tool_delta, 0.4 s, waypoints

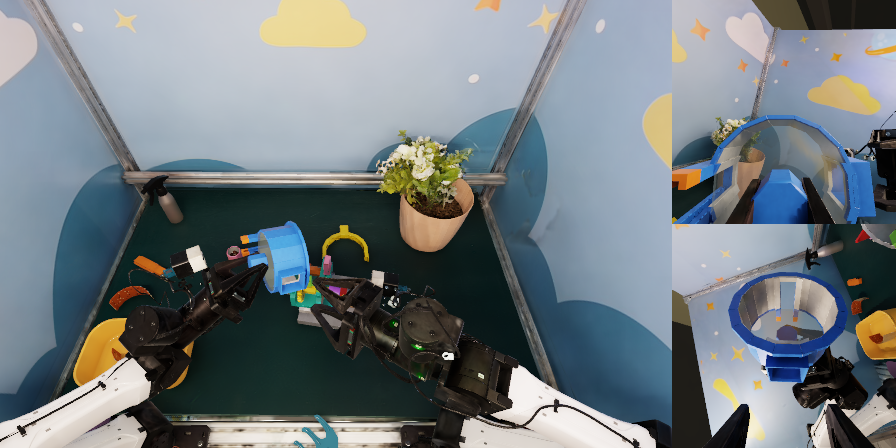R -22 517 270, -83 10 55, -9 95 -30, 57. L -136 531 341, 76 -41 50, 44 -25 -86, 30. Camera 898, 0 77 63, 100 0 0

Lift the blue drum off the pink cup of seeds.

R499498502502500502501 L501501500500501501470
